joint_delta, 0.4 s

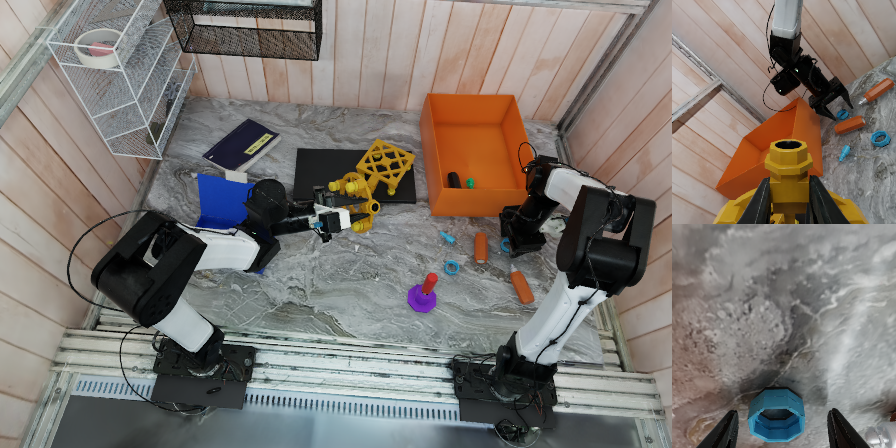R joints -9 109 70 -52 0 69, 323 -361 21, -2 1 -100, -98 -18 2, 57. L joints -30 87 29 60 45 40, 266 7 218, 25 -97 2, -72 -20 -67, 22. Camera -186 33 894, 52 3 -85, 7 -100 1

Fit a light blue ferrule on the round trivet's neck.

R498508502510497492487 L500500500500500500478
